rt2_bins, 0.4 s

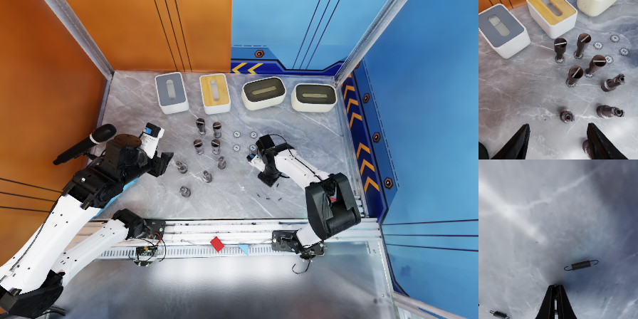R 244 -187 13, -6 -9 -99, 82 -57 0, 5. L 242 205 214, 66 -24 -71, -34 -94 0, 59. Camera 15 -35 849, 34 -2 -94, 9 -99 5

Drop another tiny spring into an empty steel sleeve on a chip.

0 129 135 146 139 109 124 255 128 128 128 128 128 128 91
